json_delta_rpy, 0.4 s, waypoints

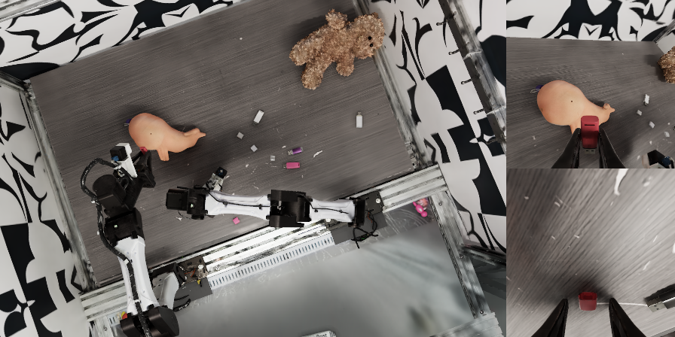R 192 132 14, -1 4 -100, -77 -64 -1, 41. L 369 228 204, 70 -46 -55, -35 -89 30, 17. Camera 172 -28 1389, 5 -1 -100, -34 -94 0

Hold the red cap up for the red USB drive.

{"right": {"position": {"x": 3.1, "y": -10.6, "z": -6.2}, "rotation": {"roll": -2.6, "pitch": -0.1, "yaw": 0.0}, "grip": 0.46}, "left": {"position": {"x": 0.2, "y": 0.2, "z": 0.0}, "grip": 0.11}}
